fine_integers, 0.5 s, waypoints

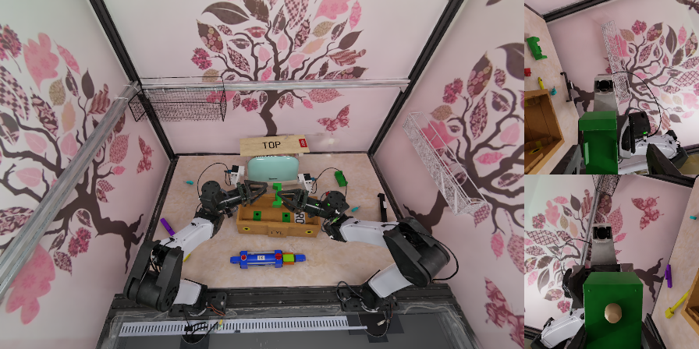R 294 1 251, 31 94 12, 26 4 -97, 36. L 313 63 275, 31 -95 4, -29 -5 96, 51. Camera -128 71 888, 64 -1 -77, -2 -100 -1
29380,114,25137,-14633,634,-4565,3582,31305,6296,27485,15512,202,4857,5109

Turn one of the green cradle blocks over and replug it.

29080,-98,26336,-14262,400,-4810,2484,31304,6296,27503,15512,202,4857,5156
